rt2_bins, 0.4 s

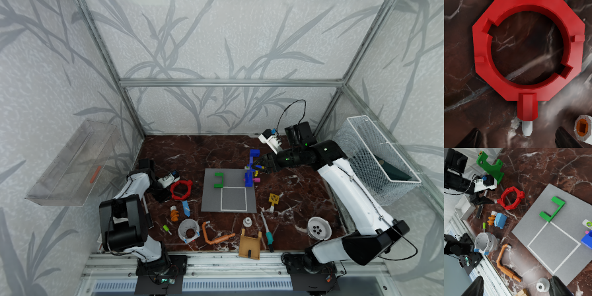R 279 -83 326, 23 71 -67, 58 -65 -49, 57. L 296 335 58, 20 -18 -96, -75 -66 -3, 62. Camera -111 61 894, 64 -1 -77, -1 -100 0

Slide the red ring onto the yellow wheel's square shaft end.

0 129 128 127 128 130 127 96 128 128 127 128 129 128 85
